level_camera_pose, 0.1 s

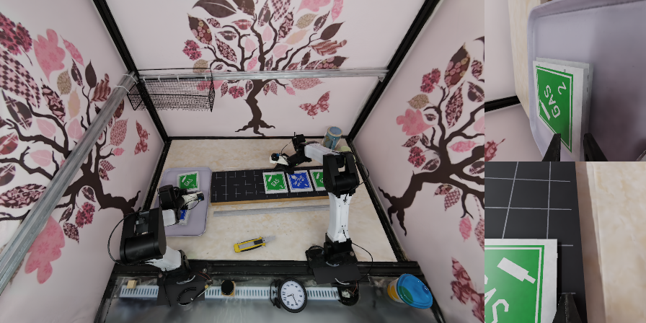R 151 848 594, -72 70 1, -4 -6 100, 0. L -309 865 478, 5 60 80, 10 79 -60, 22. Camera 902, -2 79 61, 100 3 0
R538712398428570501496494600000 L423716369505560580510579440022

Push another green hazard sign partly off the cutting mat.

R536714389430571497495499600000 L423712366504560580510579439030
